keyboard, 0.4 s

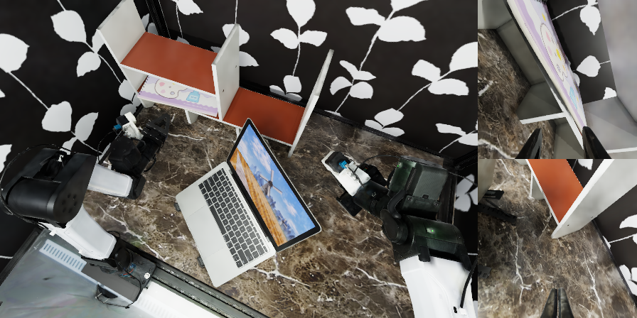R 233 542 193, -29 69 67, 69 -33 64, 0. L -236 656 418, 36 10 93, 40 -92 -6, 40. Camera 783, 0 92 40, 100 0 0

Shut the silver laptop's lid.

R> a63 f3 w18 k1 q22 l3 L> x1
